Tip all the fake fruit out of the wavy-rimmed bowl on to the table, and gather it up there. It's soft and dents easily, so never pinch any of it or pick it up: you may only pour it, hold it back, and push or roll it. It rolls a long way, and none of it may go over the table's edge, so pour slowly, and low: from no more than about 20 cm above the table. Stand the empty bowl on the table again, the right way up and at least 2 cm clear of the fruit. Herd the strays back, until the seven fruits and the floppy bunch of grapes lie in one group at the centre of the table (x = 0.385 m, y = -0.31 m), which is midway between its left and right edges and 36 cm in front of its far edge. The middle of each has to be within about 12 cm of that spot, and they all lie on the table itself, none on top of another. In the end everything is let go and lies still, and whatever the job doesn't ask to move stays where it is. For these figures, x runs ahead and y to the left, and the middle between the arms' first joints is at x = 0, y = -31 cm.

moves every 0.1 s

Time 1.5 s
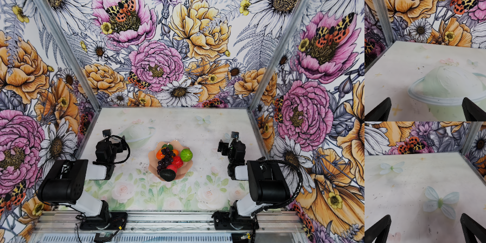C550 R573700384508539592600499492094 L406695382487528595599497514094

L504498496498500498500
L508497493496501496500
L518491483491502489487
L528485474487503483488
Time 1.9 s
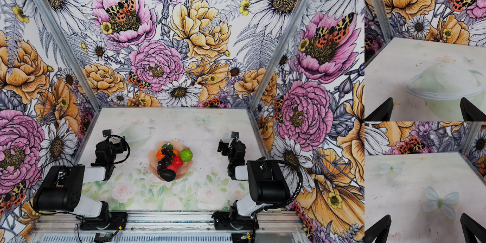C550 R573700384508539592600499492094 L409693379490533594599493513086

L539484463479504475481
L546487456472505471487
L549495449465505468480
L551505442461506466486
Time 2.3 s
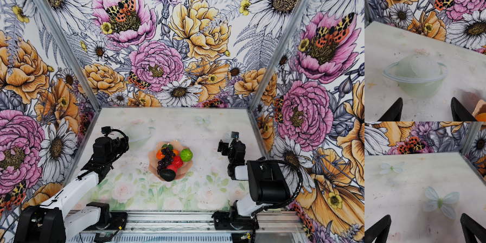C550 R573700384508539592600499492094 L423681370509547588595468508061

L551515437458506466486
L552518434457506465493
L554516433458506465490
L555511434461505464493
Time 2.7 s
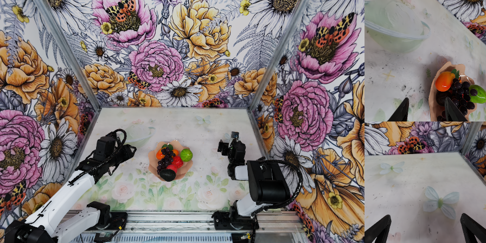C550 R573700384508539592600499492094 L440685353535568564580443517047

L551506440465504467491
L546501448469504470494
L534498462476502477500
L525497472482501482500
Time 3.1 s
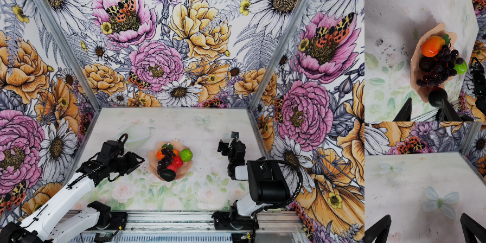C550 R573700384508539592600499492094 L453687340556570544564430531040

L514497482489500489500
L508498488493500494500
L504501492495500497500
L502502493496500498500
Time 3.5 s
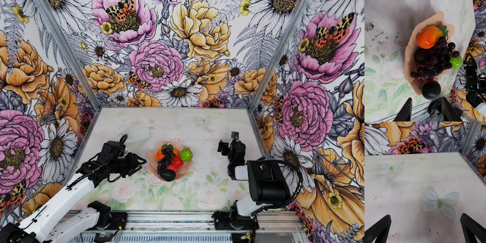C550 R573700384508539592600499492094 L456686337561568540559427535040

L501502494497500499500
L501502495
L500503495
L500503496
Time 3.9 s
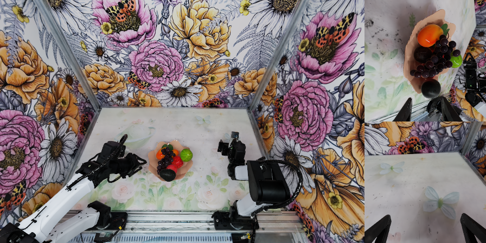C550 R573700384508539592600499492094 L456686336561569539558427536040

L500502497
hold
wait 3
L500503501
L501505502
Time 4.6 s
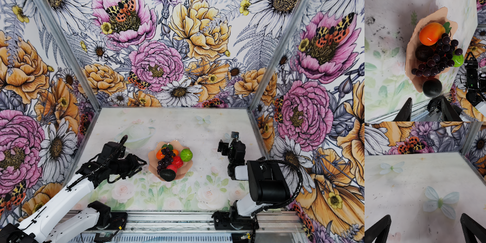C550 R573700384508539592600499492094 L456687336561569538558428537040

L504514504
L507519507501501500500
L509527511
L510530515503501499500
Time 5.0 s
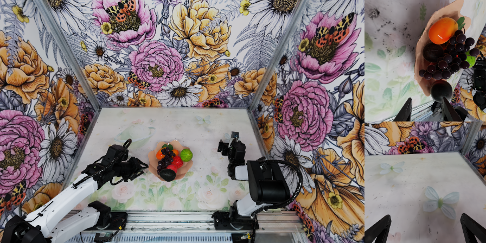C550 R573700384508539592600499492094 L457696335561571534560430539040

L512528517505500498500
L514524519506500498500
L516517521507500498491
L516513523508499498491
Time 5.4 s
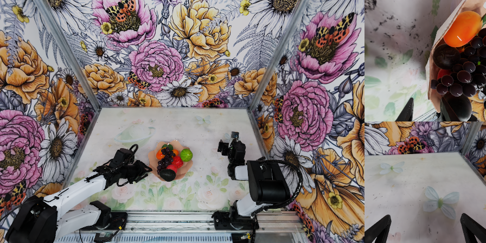C550 R573700384508539592600499492094 L461707336562572531561431539034

L515509522508498498490
L513507520507498498494
L509503518507497498500
L506501516506497499500
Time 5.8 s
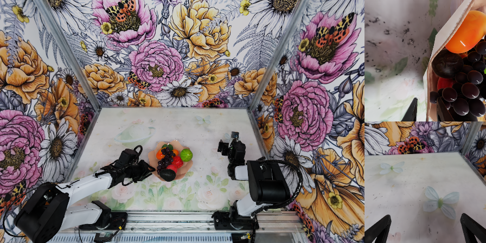C550 R573700384508539592600499492094 L464710339563570533560429537026

L503499512505497499500
L502498511504498500500
L500498509503498500473
L500499508503498500473
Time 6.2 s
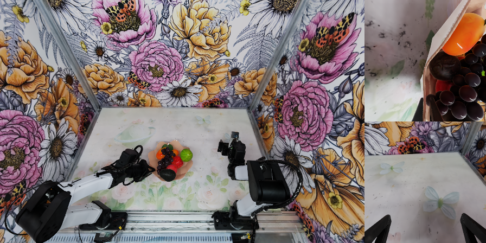C550 R573700384508539592600499492094 L465710340563570534559428536006

L500499507503498500490
L500498508503498500500
L500498507503499500500
L500498507503499500500
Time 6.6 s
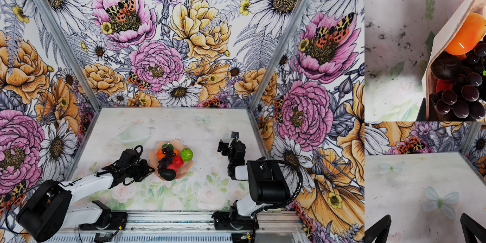C550 R573700384508539592600499492094 L465711340563569535559428537003

L500496506
L500494505
L500490504
L499485504
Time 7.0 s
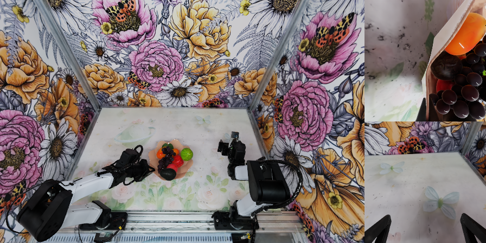C550 R573700384508539592600499492094 L465711341563569535559428537003

L500484504
L500483504
L502484504
L502484504
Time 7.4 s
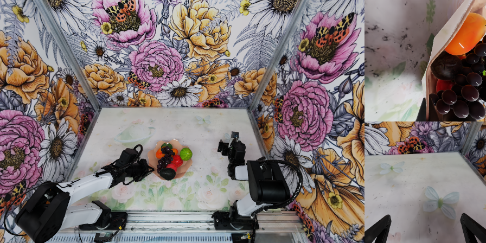C550 R573700384508539592600499492094 L464710341561571535560429538003

L503485504503501499497
L504485504503501498497
L504485504503501498497
L503485505503501498497
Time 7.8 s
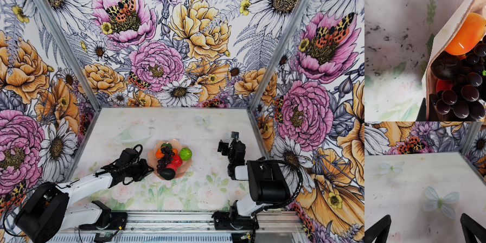C550 R573700384508539592600499492094 L464709341560571536560430538003

L504486504503501498497
L505488504503502497497
L506489504504502497497
L505491504503502497497
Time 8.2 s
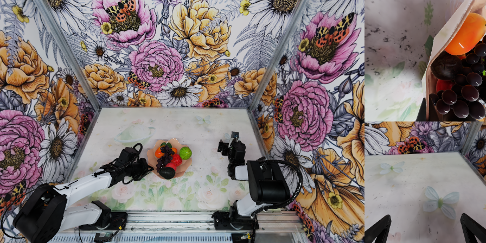C550 R573700384508539592600499492094 L464708341560571536560430538003

L505493503503502497497
L504494502502502498497
L504496501502501498497
L503496502
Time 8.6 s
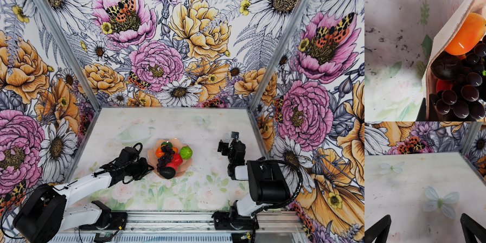C550 R573700384508539592600499492094 L464707341561570536560429537003

L502497502
L501498501
hold
hold
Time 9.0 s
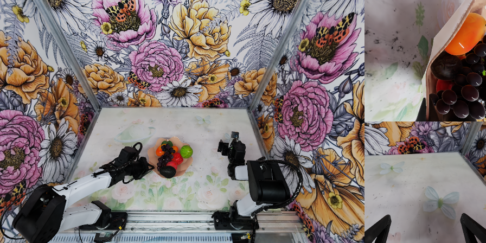C550 R573700384508539592600499492094 L465706342562569538559428535003

hold
L500502499
L500502499
L500502499
L500502499
L500502499
L499502499
R497501503 L498501502500498502497
R495501505501499500500 L497500505500496503497
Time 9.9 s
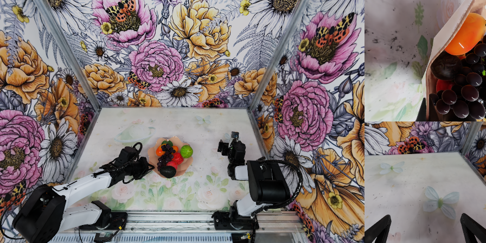C550 R573701384508539592600499492094 L465706342562569538559427536003

R487503513503499500500 L493497514502489507497
R480502521506498500500 L489494523504482511497
R472499532510497500500 L484490534506475515497
R470492540514498501500 L479489540507469519497
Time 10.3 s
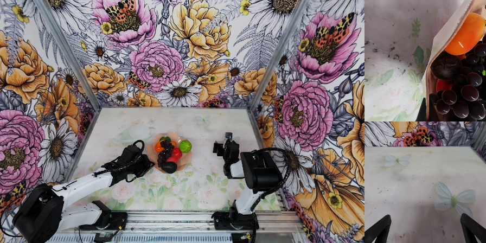C550 R565708388503541591600497497094 L465702347552571548559430539003

R469487544517499502500 L475491540506468521497
R468485543518500502500 L471494537506467523497
R469485541517500502500 L472496528505473523497
R469487539516500503500 L474496520505477523497
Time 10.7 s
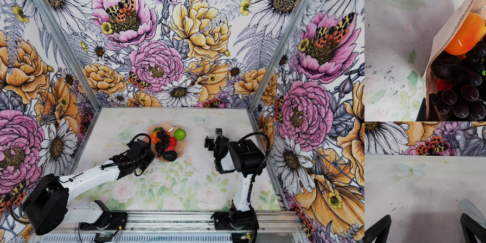C550 R553710400499532595600497502094 L463698357528573562560436549003

R471489534515501503500 L478495511505484523497
R472492528513501503500 L481493506504488523497
R474495518510502503500 L483492504504491523497
R476495512508502503500 L484492503504491524497
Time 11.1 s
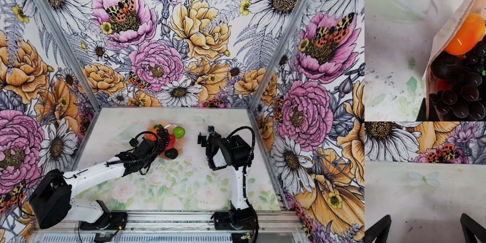C550 R543711408496525597600497505094 L464695358515574566566443549003

R478496507507503503500 L483493503504492523497
R479498505506504503500 L481494502503492523497
R481500504505504503500 L478494502503492522497
R483500504504504503500 L478494503503492522497
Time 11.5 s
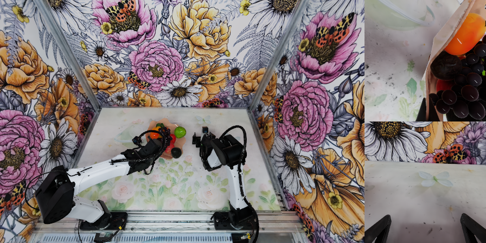C550 R535713408496523597600497505094 L466692358506574567572450548003

R490497504504504503500 L478494502504492521497
R494496504504504503500 L479495502504493521497
R498495504504503503500 L478495502504493521497
R499495504503503503500 L479494502504493522497
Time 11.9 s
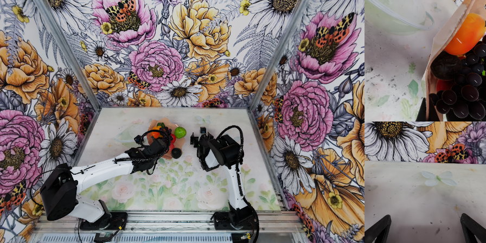C550 R533714408497523597600497504094 L466690358499573568576456548003

R499495504503502503500 L479493503504493522497
R499494504504502503500 L479493502505493522497
R499495504503502502500 L478493502505493522497
R499495504503502502500 L478493501505493523497
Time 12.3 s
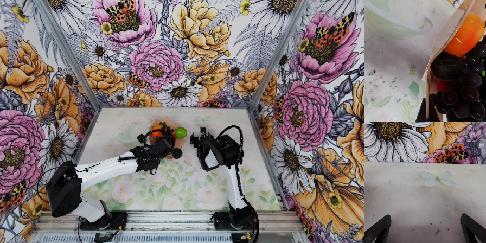C550 R533714408498522598600498503094 L468688358493572569580462547003

R499495503503502502500 L478491502505493523497
R499497501 L478490502506493523497
L477489502506493523497
L477490501506493523497
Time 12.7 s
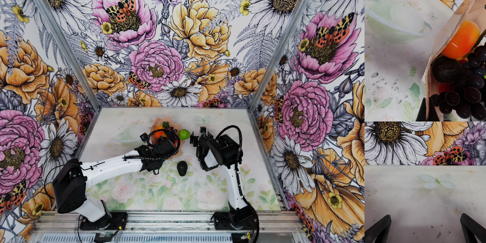C550 R533713409499520598600499501094 L469686358487570570583468547003

L475490501506493523497
L474490501506493524497
L472489502506494524497
L471489502506494524497
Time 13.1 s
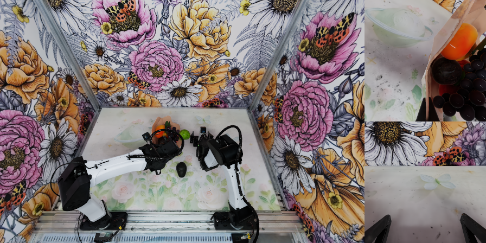C550 R533713409499519598600499501094 L469685358481568571584474547003

L471488502506494524497
L471488502506495524497
L473488502507495524497
L473488501507496524497
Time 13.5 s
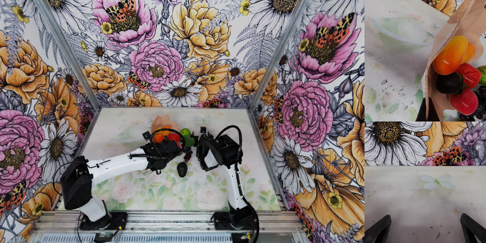C550 R533713409499519598600499501094 L468683359476565573585478547003

L474489501506496525497
L473491500505496526497
L472492500504496527497
L471492499504496527497
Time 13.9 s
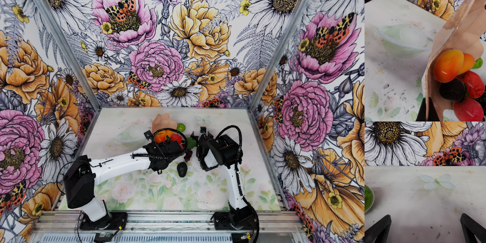C550 R533713409499519598600499501094 L468681359472561574586483547003

L470492499504496527497
L470491499504496527497
L469491499504497527497
L469491499504497526497
